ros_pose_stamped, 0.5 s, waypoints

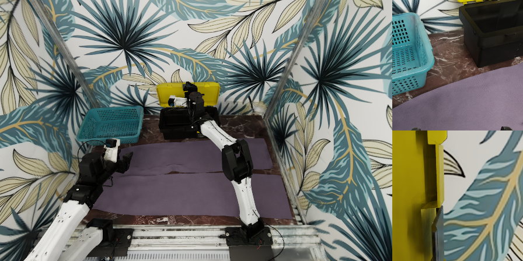R 623 -37 319, 98 22 1, -1 1 100, 79. L 298 244 222, 89 -25 -39, -27 -96 0, 58. Camera -120 -61 891, 63 -2 -77, -1 -100 1
right_pose: {position: {x: 0.6227, y: -0.0371, z: 0.3191}, orientation: {x: 0.438, y: 0.552, z: 0.550, w: 0.448}}
right_gripper: {position: 0.0791}
left_pose: {position: {x: 0.2985, y: 0.2437, z: 0.2219}, orientation: {x: 0.825, y: -0.111, z: 0.549, w: 0.077}}
left_gripper: {position: 0.0582}

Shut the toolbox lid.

right_pose: {position: {x: 0.6465, y: -0.0331, z: 0.3112}, orientation: {x: 0.440, y: 0.566, z: 0.545, w: 0.435}}
right_gripper: {position: 0.0748}
left_pose: {position: {x: 0.2973, y: 0.2460, z: 0.2091}, orientation: {x: 0.836, y: -0.113, z: 0.533, w: 0.069}}
left_gripper: {position: 0.0579}
